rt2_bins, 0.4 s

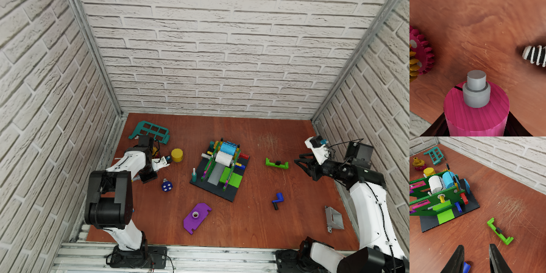R 305 -282 251, 64 54 -55, 65 -76 0, 31. L 325 332 51, 21 13 -97, -84 -48 -25, 53. Camera -111 93 905, 61 -2 -79, 2 -100 4

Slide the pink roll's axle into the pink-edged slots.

0 128 128 128 128 128 128 168 128 128 128 128 129 128 143
